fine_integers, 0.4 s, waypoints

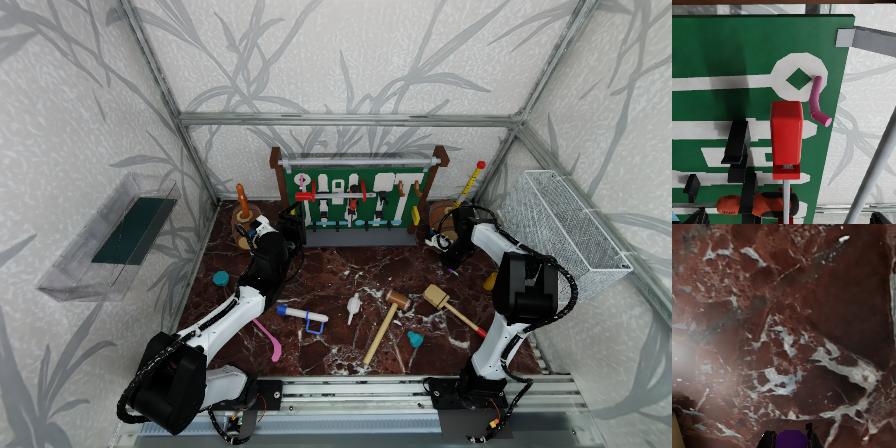R 381 -333 58, 12 1 -99, 64 -76 7, 15. L 399 159 301, 97 -23 1, -1 0 100, 72. Camera -116 67 883, 64 -1 -77, -1 -100 1
38127,-33349,5773,29151,10662,1835,1500,39902,15941,30120,13044,10291,10358,7206

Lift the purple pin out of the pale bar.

35726,-33533,2773,29477,10913,5,0,39911,15933,30064,13081,10340,10332,7142
